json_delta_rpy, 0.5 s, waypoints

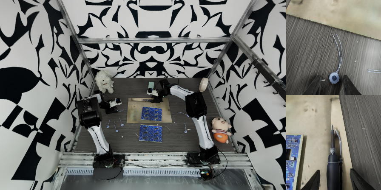R 469 -6 32, 8 64 -76, 99 -12 0, 51. L 381 305 19, 16 -55 -82, -96 -27 0, 35. Camera -131 93 900, 60 -2 -80, -3 -100 0

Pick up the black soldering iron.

{"right": {"position": {"x": -1.8, "y": -0.5, "z": -9.8}, "rotation": {"roll": -0.4, "pitch": -0.1, "yaw": 0.0}, "grip": 0.28}, "left": {"position": {"x": -3.7, "y": -2.0, "z": -6.5}, "rotation": {"roll": -0.2, "pitch": 0.3, "yaw": 0.1}, "grip": 0.37}}
